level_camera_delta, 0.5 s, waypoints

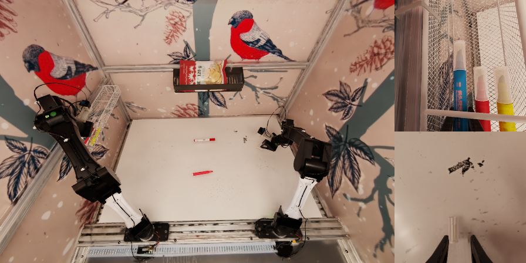R 406 838 576, -39 86 32, 57 -5 82, 28. L -508 544 463, -25 82 52, 95 30 -2, 14. Camera 881, -1 77 64, 100 1 0

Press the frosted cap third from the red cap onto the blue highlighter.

R500500500500500500501 L504502510504498489486
